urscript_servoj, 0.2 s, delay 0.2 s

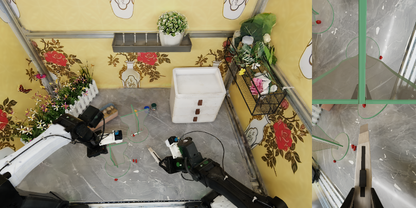R joints 31 54 21 -16 -24 27, 183 -116 91, 30 66 -69, 35 -75 -56, 25. L joints -30 80 67 -66 14 46, 215 136 162, 3 -30 -95, -97 -22 4, 5. Camera -138 -71 894, 64 -2 -76, -2 -100 1
servoj([0.5371, 0.9393, 0.3652, -0.2735, -0.4245, 0.4645]) # right
rq_move(188) # right
servoj([-0.5272, 1.3982, 1.1626, -1.1604, 0.2482, 0.8104]) # left
rq_move(242) # left

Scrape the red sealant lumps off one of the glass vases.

servoj([0.3206, 1.1478, 0.4885, -0.3102, -0.6880, 0.2148]) # right
rq_move(255) # right
servoj([-0.5481, 1.3321, 1.1487, -1.1531, 0.2056, 0.6908]) # left
rq_move(255) # left
